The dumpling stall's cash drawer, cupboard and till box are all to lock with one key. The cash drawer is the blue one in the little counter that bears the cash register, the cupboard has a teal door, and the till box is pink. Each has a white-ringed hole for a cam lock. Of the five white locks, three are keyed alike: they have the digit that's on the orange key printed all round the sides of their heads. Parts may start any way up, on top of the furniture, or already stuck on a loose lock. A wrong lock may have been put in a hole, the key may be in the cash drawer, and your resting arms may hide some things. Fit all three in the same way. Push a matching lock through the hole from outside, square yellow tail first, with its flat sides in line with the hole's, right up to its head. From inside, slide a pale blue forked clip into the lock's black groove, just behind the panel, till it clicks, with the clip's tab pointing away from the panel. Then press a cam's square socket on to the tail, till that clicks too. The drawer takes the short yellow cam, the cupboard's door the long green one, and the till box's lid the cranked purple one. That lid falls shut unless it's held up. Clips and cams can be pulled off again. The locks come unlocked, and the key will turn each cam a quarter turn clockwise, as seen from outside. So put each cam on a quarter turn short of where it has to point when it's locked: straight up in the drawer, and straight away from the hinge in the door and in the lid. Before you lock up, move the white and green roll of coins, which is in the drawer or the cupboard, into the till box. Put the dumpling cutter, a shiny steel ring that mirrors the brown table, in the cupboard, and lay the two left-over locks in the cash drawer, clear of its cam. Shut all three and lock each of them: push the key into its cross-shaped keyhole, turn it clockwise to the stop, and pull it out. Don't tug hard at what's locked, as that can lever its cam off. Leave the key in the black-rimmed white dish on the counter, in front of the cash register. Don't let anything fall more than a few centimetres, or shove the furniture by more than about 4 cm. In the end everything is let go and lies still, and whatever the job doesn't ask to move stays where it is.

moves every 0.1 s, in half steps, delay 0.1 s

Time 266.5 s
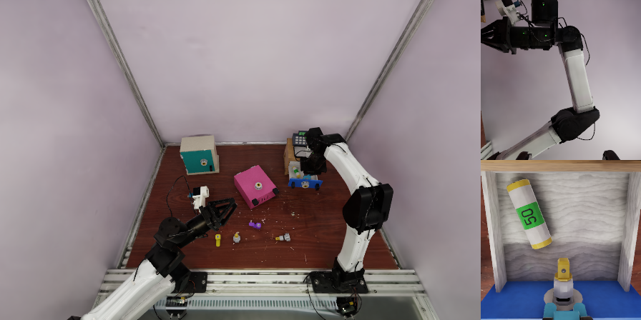C549 R574679381502598519600500490015 L494638323585483551491402482046

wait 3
R500502496
R500504496
R500506496
R500506496497500499490
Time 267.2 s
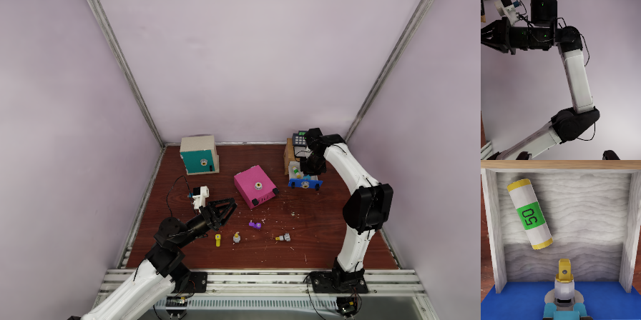C549 R574680381502598519600500490015 L494638323585483551491402482046

R500504496
R501504495
R500502496
R500504496
R501502497
R500502496
R501502497
R501502497
R501502497
R501502497
R501502497
R501502497
R501502497
R501502497
R501502497
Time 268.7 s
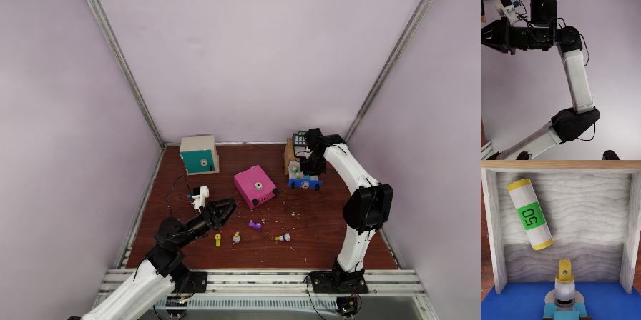C549 R574680381502598519600500490015 L494638323585483551491402482046

R501504497
R501504497
R501504497
R501504497
R501504497
R501504497
R501504497
R501504497
R501504497
R501504497
R502508499
R501510502
R501512502
R501514502
R503514501
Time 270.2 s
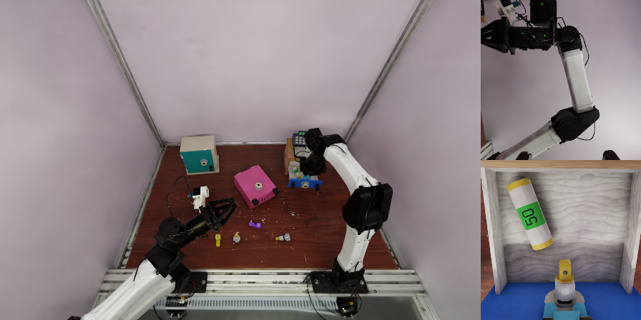C549 R574680381502598518600499490015 L494638323585483551491402482046

R503516501
R503518501
R503520501
R503518501
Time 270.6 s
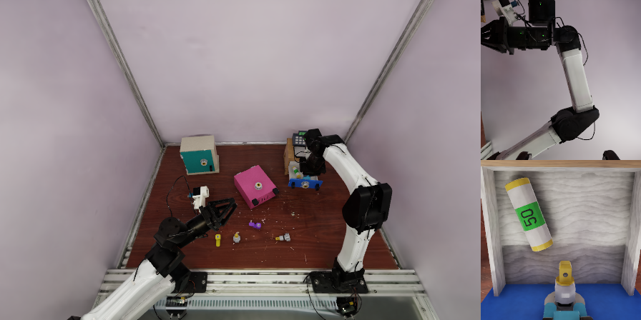C549 R574681381502598518600499490015 L494638323585483551491402482046

R503518501
R502518499
R503518498
R503514498
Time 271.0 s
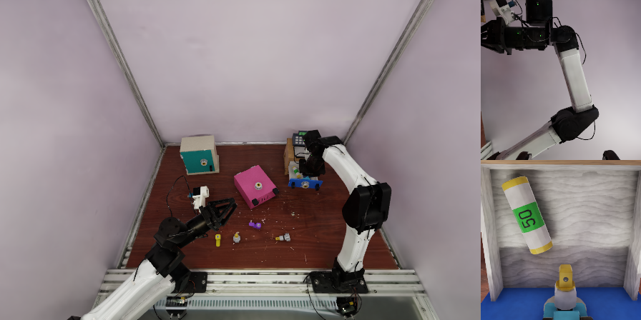C549 R574683381502598517600499490015 L494638323585483551491402482046

R502508496
R502506496
R502504496
R503504498
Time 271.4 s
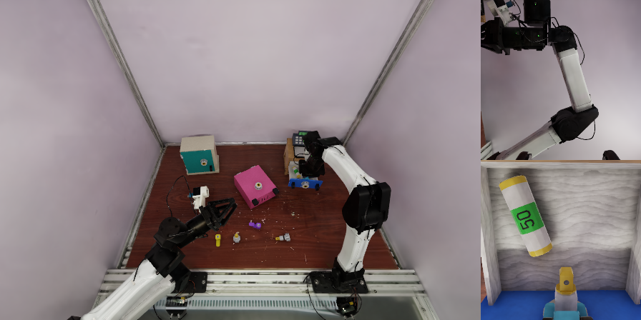C549 R574684381502598517600499490015 L494638323585483551491402482046

R502502496
hold
R502496496
R502494496
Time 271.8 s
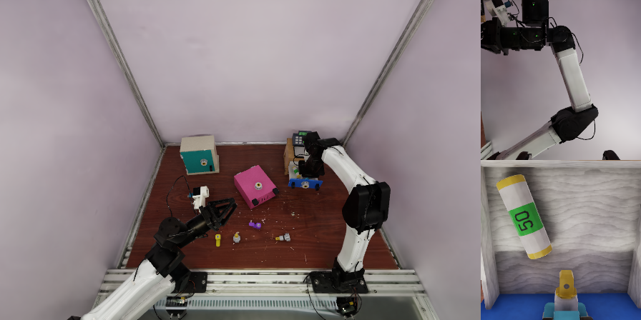C549 R574685381503598517600499490015 L494638323585483551491402482046

R501492497
R501492497
R501492497
R501494497
R501494497
R501494497
R501494497
R502494499
R502496499
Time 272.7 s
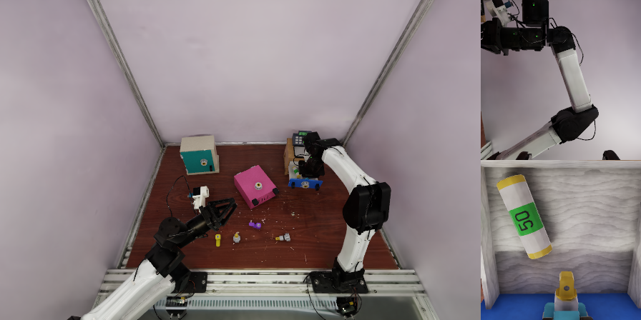C549 R574685381502598518600499490015 L494638323585483551491402482046

R502496499
R502496499
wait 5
R500502500
R499506503
R501510502
R503514501498500501490
R502522496494500501490
R500530493491500501490
R500536488488500500490
R501544486486500499490
R501544486486500499490
R501542486486500499490
R499532491491498501490
R499524494494498501490
R498518497496500500490
R498512501498500501490
R498512501
R500512500
R498512501
R498512501
R498512501
R498512501
R498512501
R498512501
R497512499
R497512499
R500510500
R500508500
R499506498
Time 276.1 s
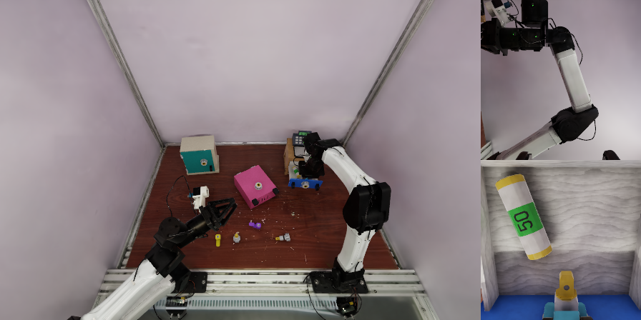C549 R574686381502598518600500490015 L494638323585483551491402482046

R499506498
R500504500
hold
hold
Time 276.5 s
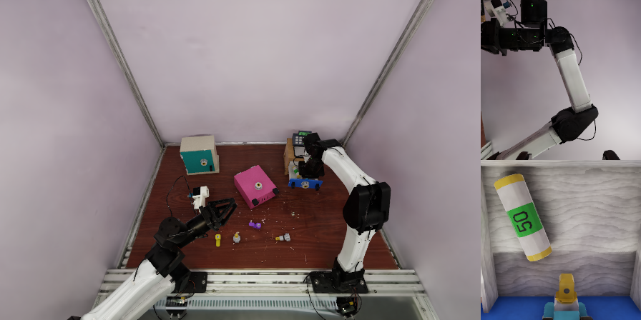C549 R574686381502598518600500490015 L494638323585483551491402482046

hold
R500506500
R500510500
R501520495496498500490
R501528490490498499490
R501536486487498498490
R503544482482498497490
R503544482484498496490
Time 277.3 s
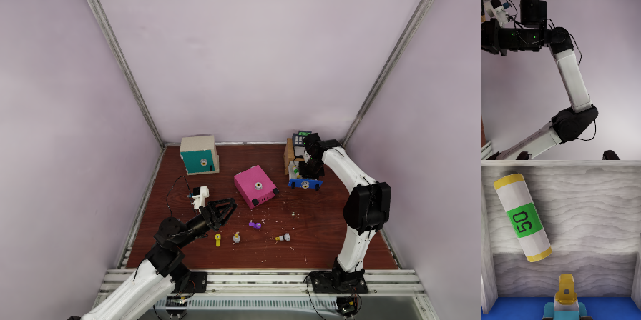C549 R574687381501598518600501490015 L494638323585483551491402482046

R504542484484500496490
R503530489489500497490
R504516495495500499490
R502510499497500499490
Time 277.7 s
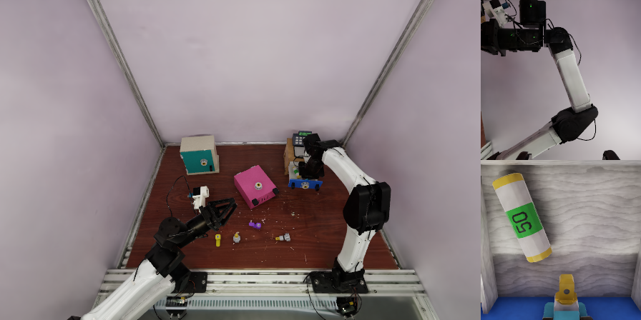C549 R574687381501598517600501490015 L494638323585483551491402482046

R501502502499500498490
hold
R501504502
R503506501
R503506501
